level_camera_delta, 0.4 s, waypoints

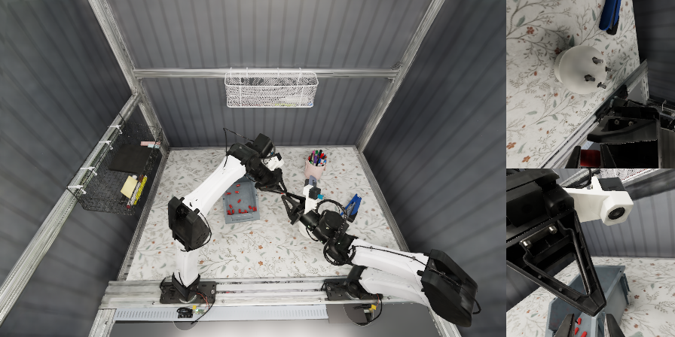R 117 645 400, -64 -6 77, 72 32 62, 24. L 101 634 421, 67 73 -12, 68 -67 -30, 18. Camera 887, -1 77 64, 100 1 0

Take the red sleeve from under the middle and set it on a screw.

R499500503501500501499 L500500500500500500496
